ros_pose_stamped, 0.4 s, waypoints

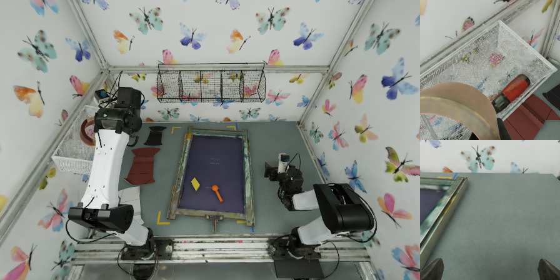R 359 -291 90, 94 3 -33, 3 -100 0, 94. L 332 412 411, 42 76 -49, 77 -58 -24, 13. Camera -112 48 870, 63 0 -78, -1 -100 0
right_pose: {position: {x: 0.3595, y: -0.2909, z: 0.0904}, orientation: {x: -0.814, y: -0.012, z: -0.581, w: 0.011}}
right_gripper: {position: 0.0938}
left_pose: {position: {x: 0.3323, y: 0.4122, z: 0.4107}, orientation: {x: -0.797, y: -0.329, z: -0.395, w: 0.316}}
left_gripper: {position: 0.0132}

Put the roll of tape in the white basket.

right_pose: {position: {x: 0.3596, y: -0.2909, z: 0.0906}, orientation: {x: -0.814, y: -0.012, z: -0.581, w: 0.011}}
left_pose: {position: {x: 0.3219, y: 0.4265, z: 0.4531}, orientation: {x: -0.734, y: -0.377, z: -0.461, w: 0.327}}
left_gripper: {position: 0.0000}
